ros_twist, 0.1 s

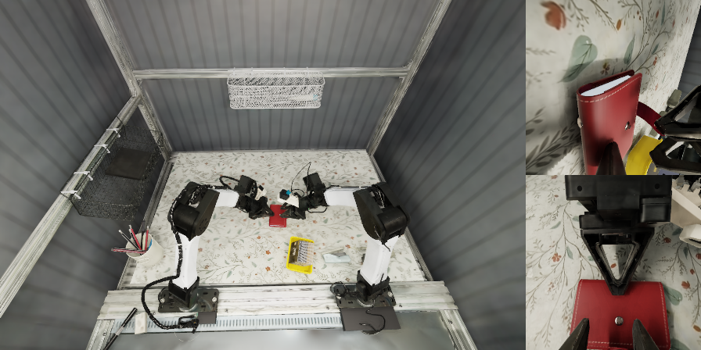R 323 -49 58, 3 78 -62, 100 -7 -4, 34. L 332 2 30, -5 -79 -62, -2 -61 79, 0. Camera -148 42 876, 64 -1 -77, -2 -100 -1

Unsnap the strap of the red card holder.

right_twist: {linear: {x: -0.006, y: -0.056, z: 0.042}, angular: {x: 0.13, y: 0.07, z: -0.07}}
right_gripper: {position: 0.034}
left_twist: {linear: {x: 0.003, y: -0.018, z: 0.049}, angular: {x: -0.01, y: -0.01, z: -0.13}}
left_gripper: {position: 0.000}
